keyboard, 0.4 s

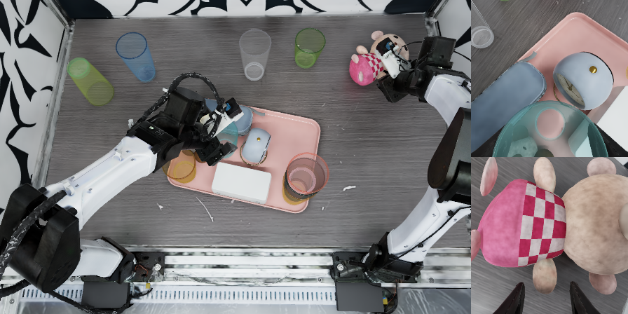R 390 817 483, -8 84 54, 83 -25 50, 43. L -54 762 305, 55 77 32, 49 1 -87, 78. Camera 873, -3 95 31, 100 3 0

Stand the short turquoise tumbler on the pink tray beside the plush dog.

R> a1 f7 w3 L> f3 s1 x7
